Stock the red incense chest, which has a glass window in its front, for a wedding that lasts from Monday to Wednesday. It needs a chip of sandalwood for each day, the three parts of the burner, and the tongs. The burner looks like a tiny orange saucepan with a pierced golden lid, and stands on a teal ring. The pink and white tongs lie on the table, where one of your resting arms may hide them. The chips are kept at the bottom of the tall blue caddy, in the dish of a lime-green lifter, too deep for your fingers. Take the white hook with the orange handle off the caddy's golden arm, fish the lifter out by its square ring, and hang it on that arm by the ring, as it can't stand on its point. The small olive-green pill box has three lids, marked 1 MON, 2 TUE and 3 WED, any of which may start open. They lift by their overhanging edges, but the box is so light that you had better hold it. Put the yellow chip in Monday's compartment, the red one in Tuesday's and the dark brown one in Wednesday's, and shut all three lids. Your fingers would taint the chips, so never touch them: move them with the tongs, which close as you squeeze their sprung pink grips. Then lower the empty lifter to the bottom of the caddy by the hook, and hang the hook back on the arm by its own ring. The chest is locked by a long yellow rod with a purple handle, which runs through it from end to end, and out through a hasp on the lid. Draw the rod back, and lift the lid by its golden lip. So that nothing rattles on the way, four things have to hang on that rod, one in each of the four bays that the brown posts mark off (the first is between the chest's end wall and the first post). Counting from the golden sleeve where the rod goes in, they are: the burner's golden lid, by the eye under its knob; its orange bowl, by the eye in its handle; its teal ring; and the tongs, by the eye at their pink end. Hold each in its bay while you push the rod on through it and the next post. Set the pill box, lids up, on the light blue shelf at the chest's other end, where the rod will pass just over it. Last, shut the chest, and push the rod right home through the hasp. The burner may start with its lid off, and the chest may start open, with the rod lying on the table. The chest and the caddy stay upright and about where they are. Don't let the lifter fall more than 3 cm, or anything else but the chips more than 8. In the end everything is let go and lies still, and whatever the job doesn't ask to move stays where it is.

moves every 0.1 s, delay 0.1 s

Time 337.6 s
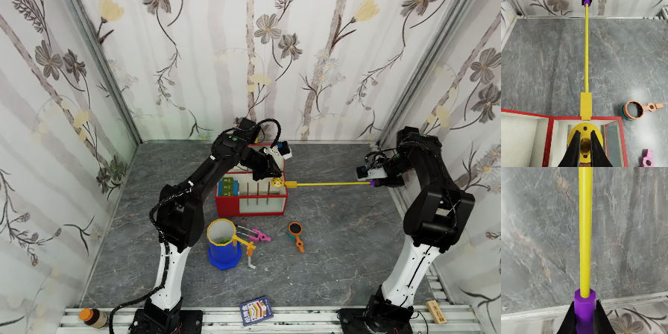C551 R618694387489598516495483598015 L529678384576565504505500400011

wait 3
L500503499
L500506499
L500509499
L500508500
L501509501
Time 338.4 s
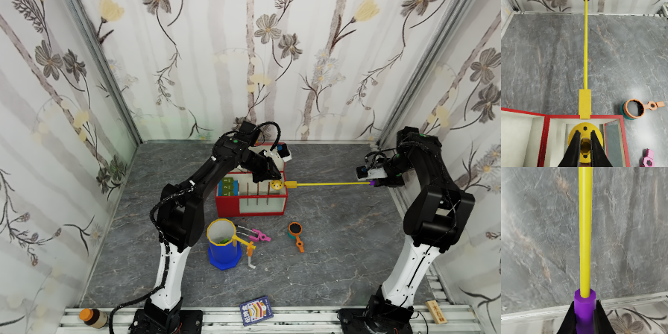C551 R618694387489598516495483598015 L529681384575566503505499400011

L501509501
L501506501
L501503501
L501501502
L501501501
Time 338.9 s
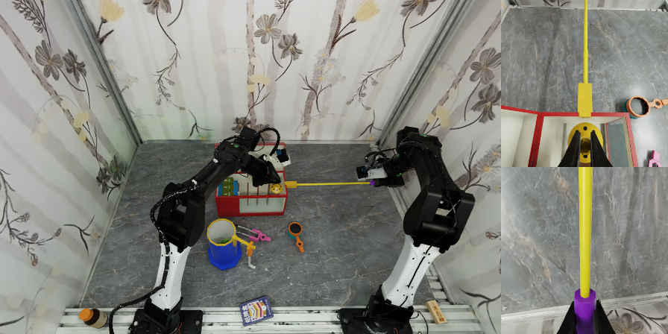C551 R618694387489598516495483598015 L529687384575566502505498400011

L500501501
L500502501
L500501500
hold
L500495501
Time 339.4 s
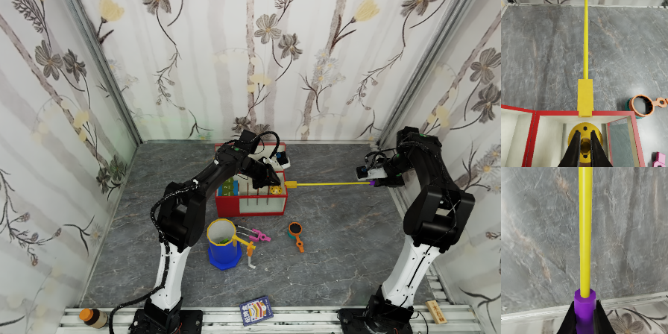C551 R618694387489598516495483598015 L529690384575566503505499400011

L500494501
L500494500
L500494500
L500495500
L500495500
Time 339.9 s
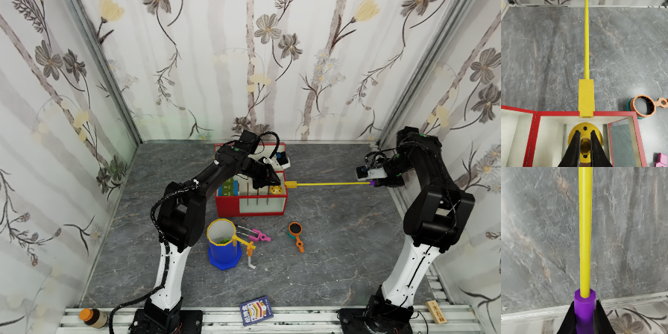C551 R618694387489598516495483598015 L529690384576565503505499400011

L500495500
L500495500
L499495500
L500496500
L500496500
L500496500
L499496500
L500497500
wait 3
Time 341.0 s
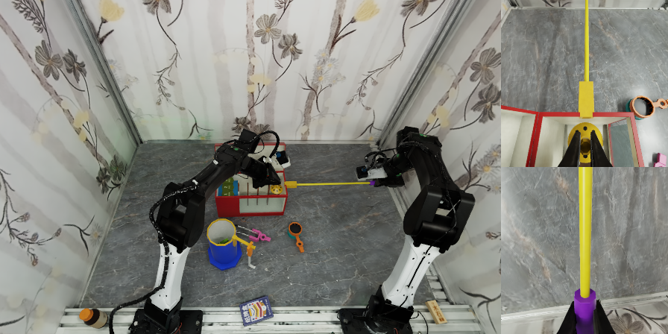C551 R618694387489598516495483598015 L529688384576565504505500400011

hold
R495501501
R489501501
R484501501500499501490
R479501501
R479499501
R480498499
R481496499
